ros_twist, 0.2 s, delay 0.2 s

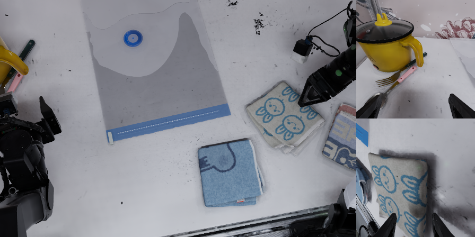R 306 -319 36, -18 55 -81, 42 -70 -57, 46. L 374 328 102, 94 14 -31, 15 -99 2, 91. Camera -50 60 1046, 34 -6 -94, -18 -98 0

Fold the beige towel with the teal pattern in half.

right_twist: {linear: {x: -0.001, y: -0.001, z: 0.000}, angular: {x: -0.01, y: -0.01, z: -0.02}}
right_gripper: {position: 0.026}
left_twist: {linear: {x: 0.000, y: 0.000, z: 0.000}, angular: {x: 0.00, y: 0.00, z: 0.00}}
left_gripper: {position: 0.091}
